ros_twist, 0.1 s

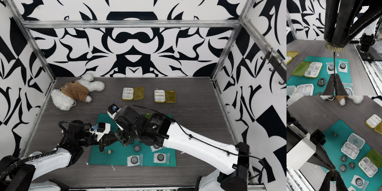R 209 38 262, 43 45 -78, 72 -69 1, 7. L 212 50 188, 8 -99 -8, -100 -8 1, 1. Camera -109 -33 892, 62 -3 -79, -2 -100 2

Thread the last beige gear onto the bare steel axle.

right_twist: {linear: {x: 0.009, y: 0.004, z: -0.005}, angular: {x: -0.39, y: 0.34, z: 0.00}}
right_gripper: {position: 0.000}
left_twist: {linear: {x: 0.004, y: 0.000, z: -0.001}, angular: {x: 0.00, y: 0.00, z: 0.00}}
left_gripper: {position: 0.000}
